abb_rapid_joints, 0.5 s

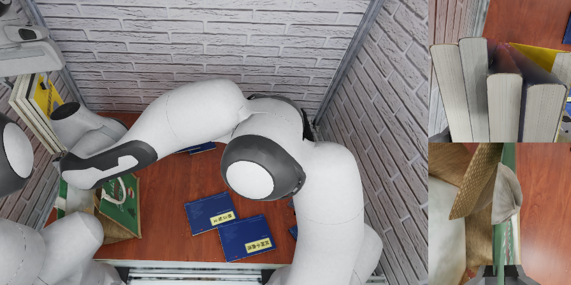R joints 40 29 29 -99 -13 123 106, 271 293 221, -5 -1 -100, 22 -98 0, 5. L joints 43 -15 -22 -110 -3 77 51, 390 438 482, -31 -9 -94, 29 -96 0, 57. Camera -115 -40 891, 63 -1 -78, 1 -100 3
T_ROB_R: MoveAbsJ [40.1,29.5,28.7,-99.0,-13.3,122.8,105.7], vmax, fine, tool0;
T_ROB_R: g_MoveTo 5.4;
T_ROB_L: MoveAbsJ [43.5,-14.6,-21.9,-110.1,-3.1,77.3,50.9], vmax, fine, tool0;
T_ROB_L: g_MoveTo 56.8;

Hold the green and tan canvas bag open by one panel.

T_ROB_R: MoveAbsJ [40.6,29.5,28.2,-99.3,-13.6,123.4,106.3], vmax, fine, tool0;
T_ROB_R: g_MoveTo 0.0;
T_ROB_L: MoveAbsJ [43.5,-14.6,-21.9,-110.0,-3.1,77.3,50.9], vmax, fine, tool0;
T_ROB_L: g_MoveTo 15.7;
